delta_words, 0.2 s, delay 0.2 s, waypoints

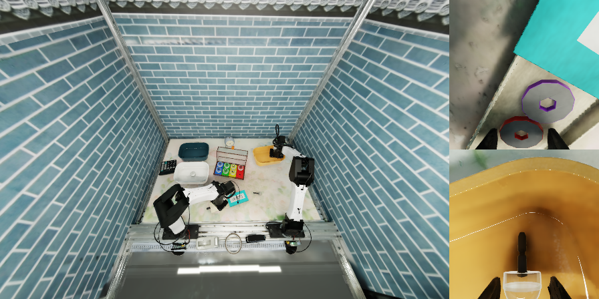R 411 864 646, 6 91 42, 99 0 -15, 44. L -30 874 254, 1 100 1, 74 0 -68, 44. Camera 891, 1 77 63, 100 -1 0

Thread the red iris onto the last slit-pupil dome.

R up 2 tipaway 0 close 1 L left 3 down 4 near 2 tipaway 0 close 1
